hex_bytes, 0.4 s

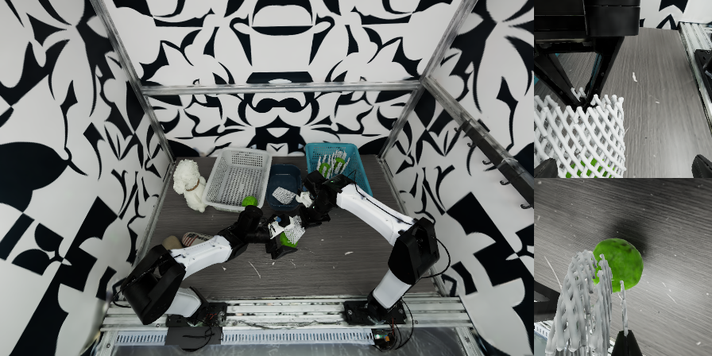R 135 759 386, -33 94 -7, 90 33 29, 2. L 81 758 342, 91 39 11, 14 -5 -99, 90. Camera 907, 0 78 63, 100 0 0

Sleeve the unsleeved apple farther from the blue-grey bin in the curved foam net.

8078058008107FD7FCFFF8097FF7E77FA8047FA00A
